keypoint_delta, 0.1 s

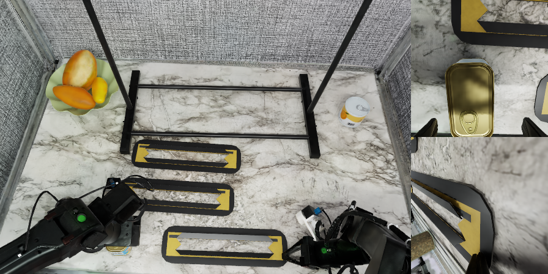R 210 880 159, -72 69 6, 69 72 -3, 0. L -209 809 204, 1 97 23, 100 -1 -1, 80. Camera 893, 0 87 50, 100 0 0

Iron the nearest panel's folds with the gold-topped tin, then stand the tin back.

R503505502511513498513511499 L493501497501502502492499499
